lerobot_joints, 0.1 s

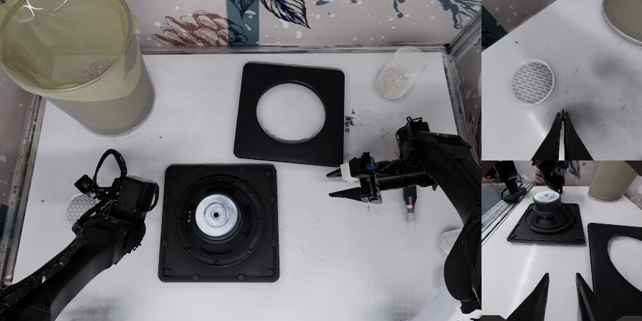R joints -6 118 77 -67 -60 -109, 335 -194 98, -5 88 -48, 100 6 0, 41. L joints -17 92 38 -20 -35 -60, 299 314 30, 38 49 -78, 75 -66 -4, 7. Camera 147 2 848, 31 1 -95, 0 -100 -1
{"right_j1.pos": -5.7, "right_j2.pos": 117.8, "right_j3.pos": 77.4, "right_j4.pos": -67.2, "right_j5.pos": -59.8, "right_j6.pos": -109.2, "right_grip.pos": 43, "left_j1.pos": -16.5, "left_j2.pos": 92.3, "left_j3.pos": 38.3, "left_j4.pos": -19.9, "left_j5.pos": -34.9, "left_j6.pos": -59.9, "left_grip.pos": 7}

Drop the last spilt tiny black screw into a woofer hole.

{"right_j1.pos": -5.7, "right_j2.pos": 117.8, "right_j3.pos": 77.4, "right_j4.pos": -67.2, "right_j5.pos": -59.8, "right_j6.pos": -109.2, "right_grip.pos": 43, "left_j1.pos": -19.1, "left_j2.pos": 95.6, "left_j3.pos": 44.1, "left_j4.pos": -34.1, "left_j5.pos": -40.5, "left_j6.pos": -81.3, "left_grip.pos": 0}
